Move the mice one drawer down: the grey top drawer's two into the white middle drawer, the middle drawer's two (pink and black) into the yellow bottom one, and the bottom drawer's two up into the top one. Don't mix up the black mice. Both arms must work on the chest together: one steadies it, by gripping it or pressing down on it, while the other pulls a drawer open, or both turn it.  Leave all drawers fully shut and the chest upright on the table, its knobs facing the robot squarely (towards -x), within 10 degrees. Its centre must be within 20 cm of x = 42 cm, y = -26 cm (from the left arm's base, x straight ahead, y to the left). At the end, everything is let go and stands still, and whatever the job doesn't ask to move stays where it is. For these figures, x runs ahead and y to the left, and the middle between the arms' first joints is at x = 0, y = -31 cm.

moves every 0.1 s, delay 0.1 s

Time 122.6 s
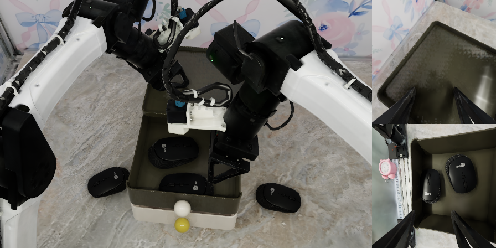C552 R511634338463592484512522597068 L498637394556578526541501409069

R501507500 L499503499
R501511501 L499503499
R501518495500499494500 L499503499
R499520490501498490500 L499503498
R500522493501497488500 L499503498
R499524495501497487500 L499504498
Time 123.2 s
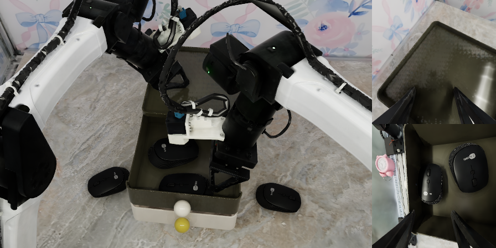C552 R512639335469593481513524596068 L498637394556578526541501409069

R501527501501498487500 L499503499
R502533504499499486500 L499503499
R502530503499499488500 L499503498
R501522503499500491500 L499503498
R501514505506500494500 L499503499
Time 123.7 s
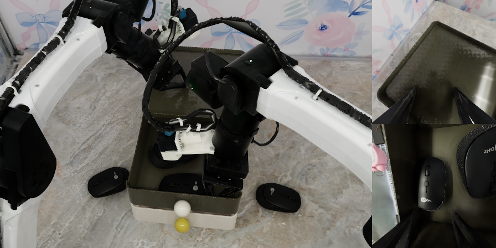C552 R512646334479596482513521597068 L498637394556578526541501409069

R500510509512500495500 L498503499
R500509511518500495500 L499503499
R499501514522500497500 L499503498
R499498515524500498500 L499504498
R499500515524501498500 L499503499
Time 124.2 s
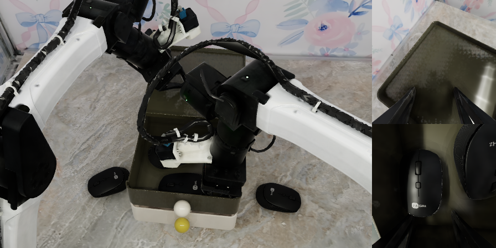C552 R512649336484599497513505599068 L498637394556578526541501409069

R496502509510501498500 L499503498
R492503502497501498500 L499503498
R490503496486501499500 L499503499
R488504493481500499500 L499504499
R489505488477500499500 L499503498
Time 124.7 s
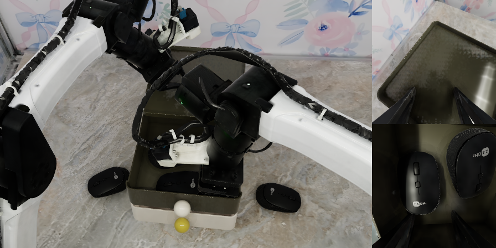C552 R511647338485599503513498599068 L498637394556578526541501409069

R490505486476500499500 L499503498
R487506487481499499500 L499503498
R485506489487499499500 L499503499
R483506493492499499500 L499503499
R481506496494499499500 L499503499
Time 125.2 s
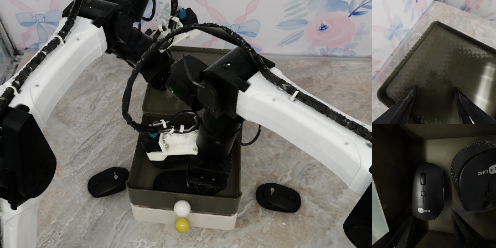C552 R506648337482597485514517598068 L498637394556578526541501409069

R483508498499498504500 L499503499
R488511500504497510500 L499503499
R493512502508496514500 L499503498
R492506506511495519500 L499503498
R491505504507495514500 L499503499
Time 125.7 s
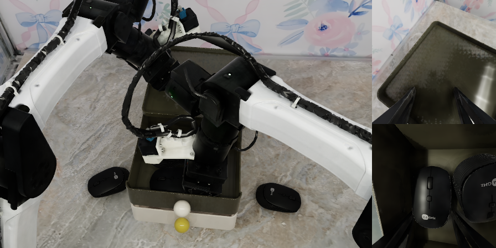C552 R504650337474596489511514598068 L498637394556578526541500409069

R490504504504496509500 L499503499
R489504502501496504495 L499503499
R491504500500497503495 L499503499
R493504500500498502490 L499503499
R494504500500498501490 L499503499
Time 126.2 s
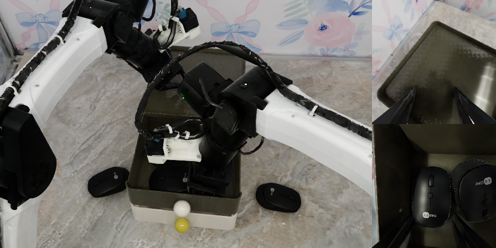C552 R503650337466594493508510599062 L498637394556578526541500409069

R495503500500498501490 L499503499
R496503499500498500490 L499503499
R497503499499499500495 L499503499
R498504500499500499495 L499503499
R500496501499500499495 L499503499
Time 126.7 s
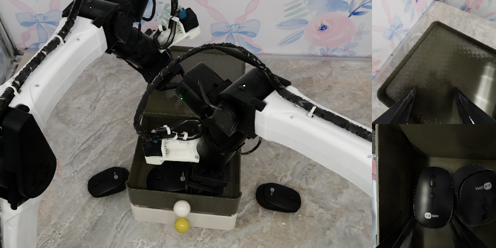C552 R502650337465593493506509599058 L498637394556578526541500409069

R502489502499500499505 L499503499
R504476504 L499503499
R507463504 L499503499
R510453504 L499503499
R514451502 L499503499
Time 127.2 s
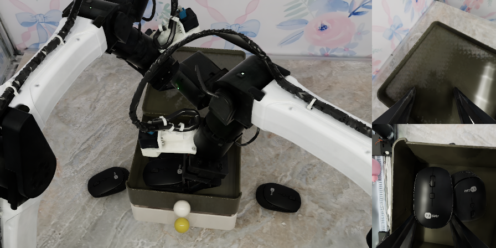C552 R500643339464593494505508600058 L498637394556578526541500409069

R515469499498501498500 L499503499
R514487496496501496500 L499503499
R513500493495501495500 L499503499
R509499496497501497500 L499503499
R506496499 L499503499
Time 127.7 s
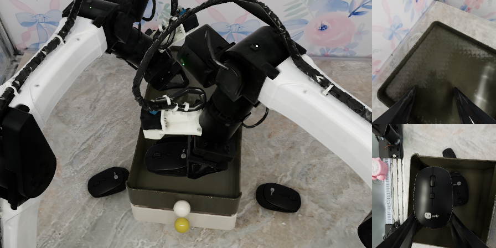C552 R503634339465593493505509599058 L498637394556578526541500409069

R505494500 L499503499
R504494501 L499503499
R503495501 L499503499
R502497501 L499503499
R501498500 L499503499
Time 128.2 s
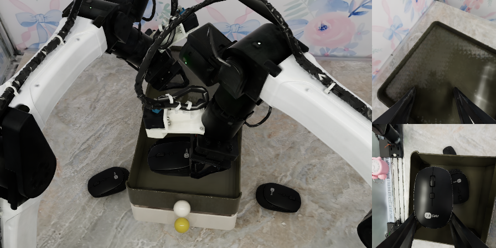C552 R504634339466594492506510599058 L498637394556578526541500409069

R500498500 L499503499
R500498500 L499503499
R500498500 L499503499
R500498500 L499503499
R500498500 L499503499
L499503499
L499503498
L499503499
L499503499
R512496499502500501500 L499488499
R524493498504500502500 L499473499
R535491497505500503500 L499459499
R527492497505499503500 L499458498503500499500
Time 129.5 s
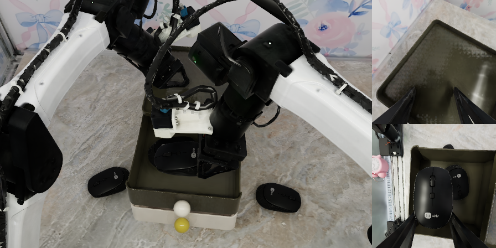C552 R509633338465594494506509599058 L498636394554581522542496409069

R527495498505498503500 L499460497507500497500
R530500498505498503500 L501460498510501495500
R532504496504498502500 L503460502512502495500
R537501497506499503500 L503460502512502495500
R536499497507497504500 L503460503513502494500
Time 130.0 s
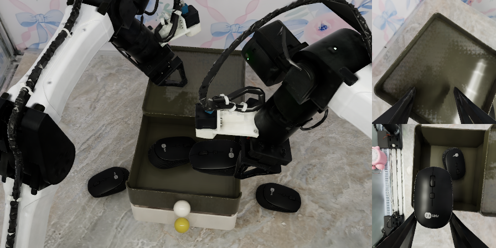C552 R523629336462592500507503600058 L497636392551585516543491410069

R534501497506497503500 L505461508515502493500
R535503497506497503500 L506462509515502493500
R535505495506496503500 L507463508514502494500
R533507494506496503500 L506466506512502494500
R533506494506496503500 L504475490510503498516
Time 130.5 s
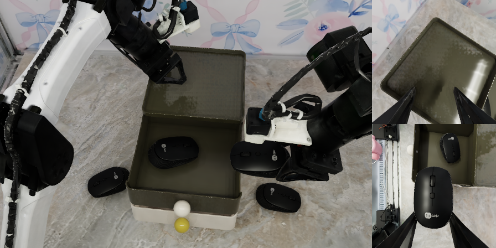C552 R540628334458590510509494599058 L497632392552583520543495410069

R533508494506496503500 L501487473506504503516
R533509495505496503500 L500498462502505507509
R520509495503495502500 L501503461502505510500
R506508495500494502500 L499511463501505512500
R497508495498495501500 L495517464500504513500
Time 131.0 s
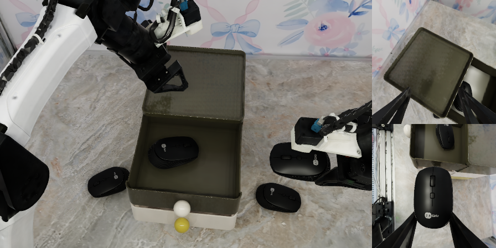C552 R554627333455587519510484598058 L497624379552582523538502407085

R496508496496497501500 L493517464501503513500
R497508496496498500500 L492515463501502512500
R498508497496499500500 L493513463502502512500
R498508497496499500500 L493513464502502512500
R498506498497499500500 L493515467501502512500
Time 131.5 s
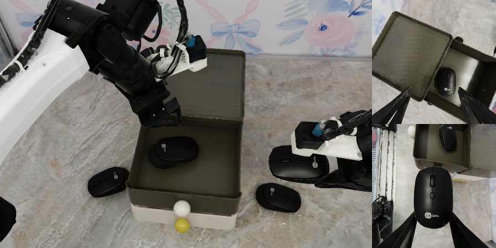C552 R553628332454587518507484598058 L495626361543588521531508405085

R498504499 L492517472501501511500
R499502499 L492517478500500510500
L493518483500499510500
L494517487500499510500
L495517490500499510500
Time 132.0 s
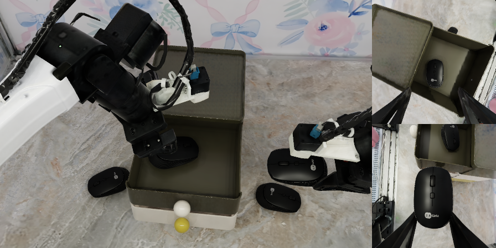C552 R553629332453587515506486599058 L494628349537590522525514404085

L494516492500499510500
L494516494499499509500
L494516493499499509500
L493516492499499509500
L493516491499499509500
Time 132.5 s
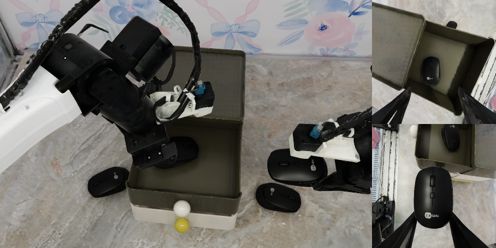C552 R553629331453587515506486599058 L494630346532592524521517404085

L493514494499498508500
L494513497498498507500
L494512499498497506500
L494513499497497506500
L494512499497498505500
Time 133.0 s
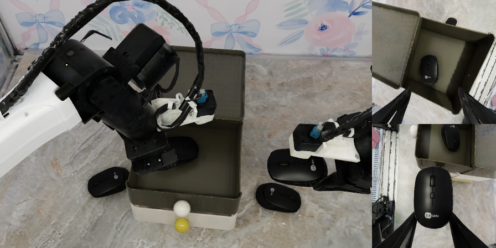C552 R553629331453587515506486599058 L493630344530592525520520404085

L495512498497498505500
L496512498497498505500
L497510499497499504500
L498507500498499503500
L499506501
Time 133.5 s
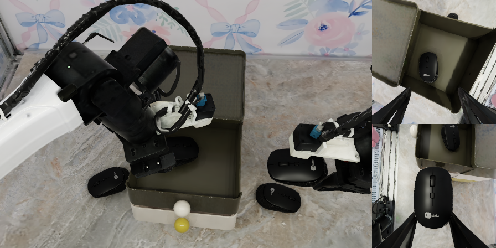C552 R553629331453587515506486599058 L492632343526593525521519404085

L500505501
L501503501
hold
hold
hold
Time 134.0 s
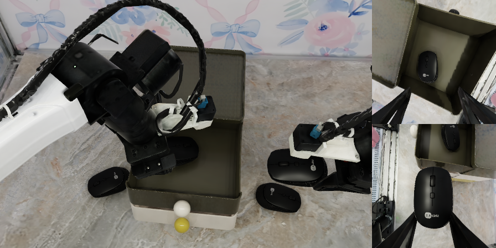C552 R553629331453587515506486599058 L492633344524594523521518404085

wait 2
L500500501501501499500
L500501501
hold
L501499501
L502497502502501498500
L502497502502501498500
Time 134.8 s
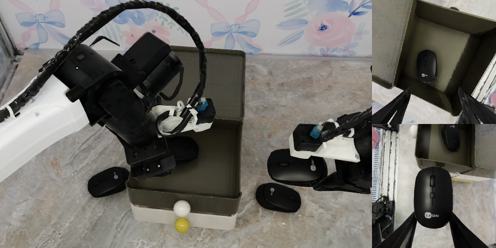C552 R553629331453587515506486599058 L491635343524595523521518404085

L502497501
L501496500
L501497500
L500497499
L500497499
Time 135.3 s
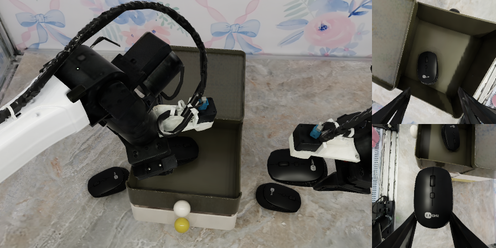C552 R553629331453587515506486599058 L492635344525594524521519404085

L500497499
L500498499
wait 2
L500504503
L500509507500498500500
L502518511
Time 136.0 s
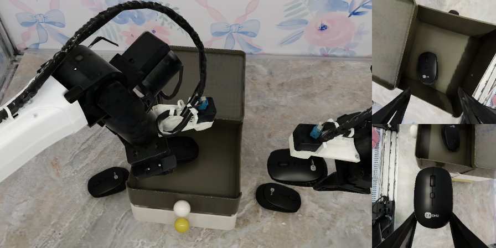C552 R553629331453587515506486599058 L492634344525594524520519404085

L503525515
L505529518
L506531520
L507530520
L507529519
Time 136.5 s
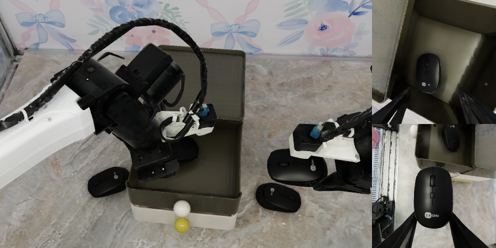C552 R553629331453587515506486599058 L493642347525594524521519404085

L506523515
L504518512
L502514509
L501512507
L500511505498499501495
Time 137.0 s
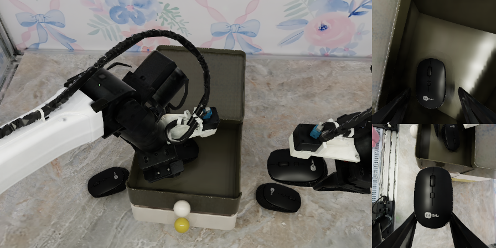C552 R553629331453587515506486599058 L495647350527593526521520404085

L500511504498499502495
L499511504498499502490
L499511504498499502490
L499510503498499502490
L499506502499499501490
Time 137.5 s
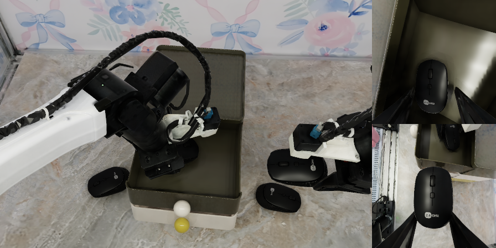C552 R553629331453587515506486599058 L495649351526593525522520404071

L499502501499500500490
L499500500500500500490
L499500499500500500490
L500500499500500500490
L500500499500500500495
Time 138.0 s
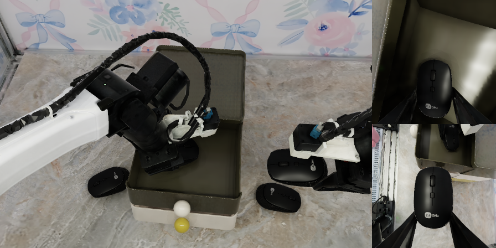C552 R553629331453587515506486599058 L495650352525594525522519404060

L500500499500500500495
L502487499500500500495
L504474499500500500505
L507453499
L510435500
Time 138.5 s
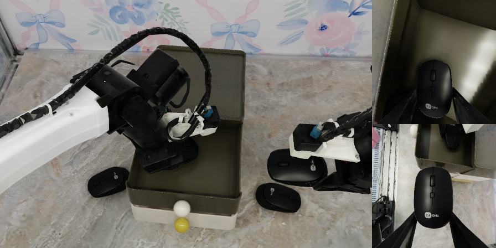C552 R553629331453587515506486599058 L495647352525594524522519404059

L506451497
L500476491498499502500
L494500488495499504500
L496503491496499504500
L499500496
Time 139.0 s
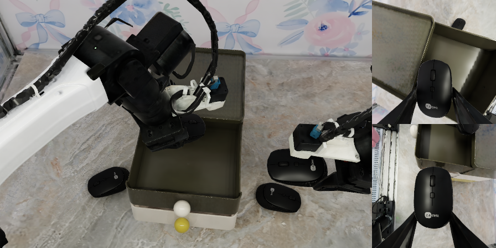C552 R553629331453587515506486599058 L497633352526593525522520404059

L501498498
L501496499
L501494501
L501495502
L500496502
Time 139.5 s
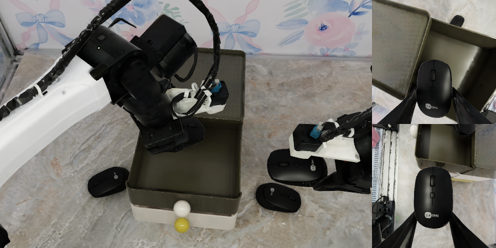C552 R553629331453587515506486599058 L497633351525594524522518404059

hold
hold
hold
R500513500495500497500 L497496486501498499500
R501525500490500495500 L494492472502495499500
R501535499486500492500 L490489461503494499500
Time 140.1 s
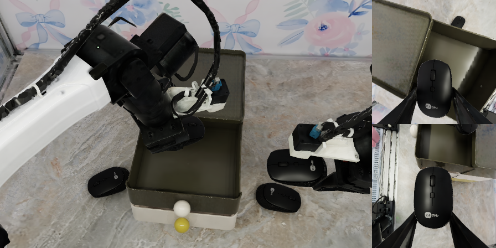C552 R553631332453587513505488599058 L497633350524594525523519405059

R503539499485501490500 L486485457505492498500
R504539499486501489500 L483485458506490498500
R505537500487502490500 L482491460505489499500
R505526501492502492500 L481497460504489499500
R504514501496502494500 L480502461504488499500
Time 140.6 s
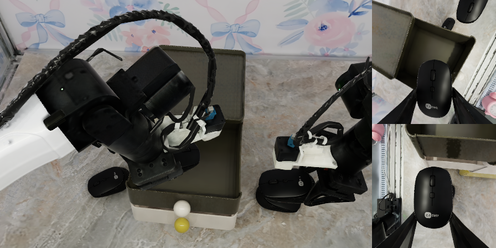C552 R552645331461592494504508600058 L494627332525592531528524407059

R504504501500501496500 L479504462504488500500
R503502500501501497500 L479508464504487499500
R503502500 L479513466504486499500
R503502500 L478517469504486500500
R503501500 L477522473504486500500
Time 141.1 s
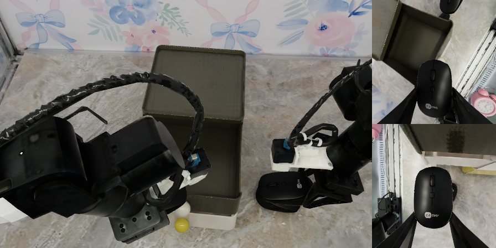C552 R553647332463593493505510599058 L489629315524590537536527411059

R502500499 L476527477504485500500
L475529480504485500500
L475532486504485499500
L475535492504485499500
L476534496504486499500
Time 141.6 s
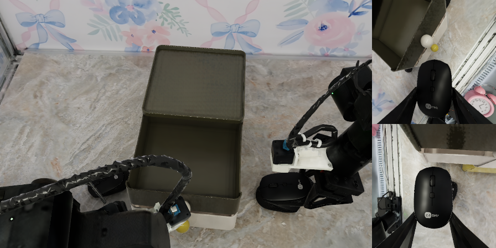C552 R553647332465593493506510599058 L481641303518590541544529415059

L487521515504490498500
L495509534504493497500
L500501541503495497500
L502501535503501499500
L504503525502506500500
